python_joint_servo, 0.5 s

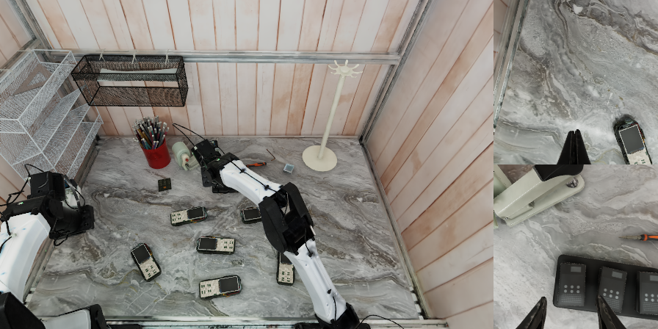R joints 39 138 119 -42 17 25, 486 22 72, 55 7 -83, 16 -99 2, 50. L joints 16 70 55 -53 1 0, 263 383 140, 36 10 -93, 29 -96 1, 0. Camera -120 -73 870, 64 -1 -77, -1 -100 0
right.servo_j([0.689, 2.406, 2.085, -0.725, 0.305, 0.428])
right.gripper.move(0.050)
left.servo_j([0.277, 1.222, 0.969, -0.926, 0.014, -0.006])
left.gripper.move(0.000)

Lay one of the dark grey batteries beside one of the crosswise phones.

right.servo_j([0.689, 2.443, 2.119, -0.703, 0.319, 0.459])
right.gripper.move(0.049)
left.servo_j([0.278, 1.222, 0.974, -0.936, 0.003, -0.009])
